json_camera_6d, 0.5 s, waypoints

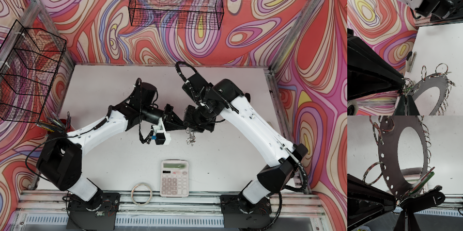R 65 46 764, -27 44 86, 93 35 11, 2. L 36 40 783, 93 35 13, -34 69 64, 1. Camera 932, 1 -50 -87
{"right": {"position": [0.065, 0.046, 0.764], "rotation": [0.252, -0.825, 0.505, 0.930, 0.351, 0.108], "gripper": 0.002}, "left": {"position": [0.036, 0.040, 0.783], "rotation": [-0.135, 0.639, -0.757, -0.344, 0.687, 0.641], "gripper": 0.001}}

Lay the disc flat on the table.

{"right": {"position": [0.065, 0.050, 0.768], "rotation": [0.251, -0.818, 0.518, 0.935, 0.343, 0.090], "gripper": 0.000}, "left": {"position": [0.039, 0.034, 0.777], "rotation": [-0.166, 0.708, -0.686, -0.298, 0.627, 0.719], "gripper": 0.000}}
